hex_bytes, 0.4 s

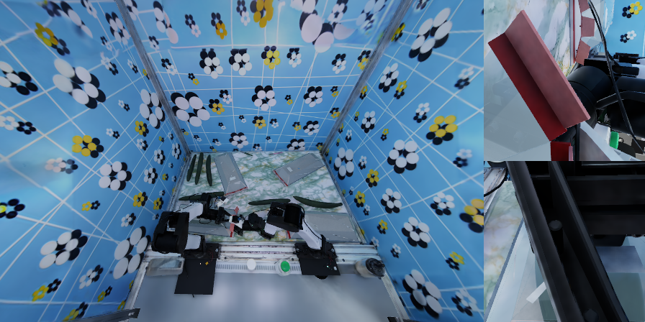R -116 881 263, -98 19 10, 11 0 99, 29. L -87 824 279, 95 31 -10, 31 -95 -4, 1. Camera 915, -3 76 65, 100 4 0

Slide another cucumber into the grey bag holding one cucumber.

7167D242C8045D281CB6081F72E815C098646F7FFF
